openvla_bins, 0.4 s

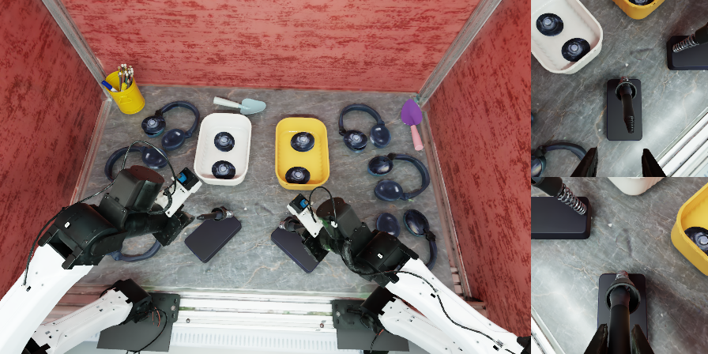R 93 128 757, -46 -3 89, 67 -66 33, 16. L -180 81 684, 36 1 93, 72 63 -29, 34. Camera 901, 1 -43 -90

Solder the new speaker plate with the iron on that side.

128 128 129 127 129 130 0 134 134 131 128 130 134 95
